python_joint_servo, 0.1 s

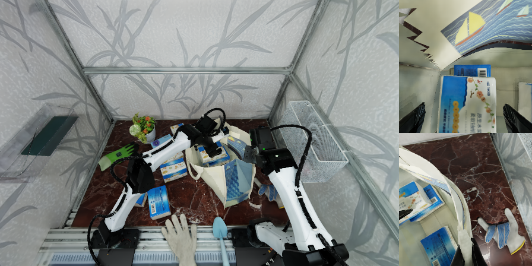R joints 11 63 71 -63 16 18, 272 -301 273, 60 -17 -79, -23 -97 3, 8. L joints -47 137 133 -50 6 20, 400 -148 164, 33 -50 -80, -91 -39 -13, 94. Camera -124 -60 881, 65 -1 -76, -1 -100 0
right.servo_j([0.187, 1.093, 1.246, -1.105, 0.272, 0.317])
right.gripper.move(0.008)
left.servo_j([-0.819, 2.386, 2.325, -0.866, 0.103, 0.352])
left.gripper.move(0.094)

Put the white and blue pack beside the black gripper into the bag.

right.gripper.move(0.000)
left.servo_j([-0.837, 2.319, 2.386, -1.003, 0.082, 0.439])
left.gripper.move(0.095)
